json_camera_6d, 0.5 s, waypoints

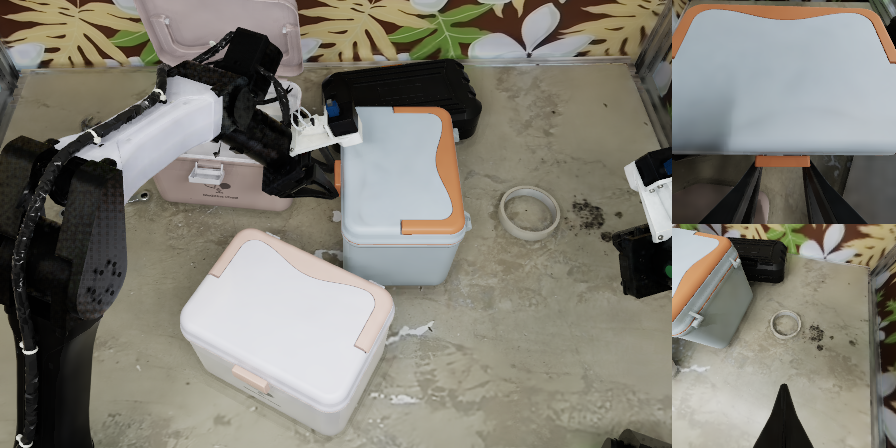R 334 21 725, -21 -17 96, 96 -23 17, 0. L -10 -60 835, 69 39 61, 0 84 -54, 42. Camera 789, 0 -54 -84
{"right": {"position": [0.334, 0.021, 0.725], "rotation": [-0.197, -0.957, -0.213, 0.958, -0.234, 0.166], "gripper": 0.000}, "left": {"position": [-0.010, -0.060, 0.835], "rotation": [0.725, -0.374, -0.578, 0.003, 0.841, -0.541], "gripper": 0.042}}

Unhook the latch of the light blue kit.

{"right": {"position": [0.334, 0.022, 0.725], "rotation": [-0.196, -0.957, -0.212, 0.958, -0.233, 0.165], "gripper": 0.000}, "left": {"position": [-0.005, -0.063, 0.834], "rotation": [0.719, -0.420, -0.554, 0.081, 0.842, -0.533], "gripper": 0.032}}
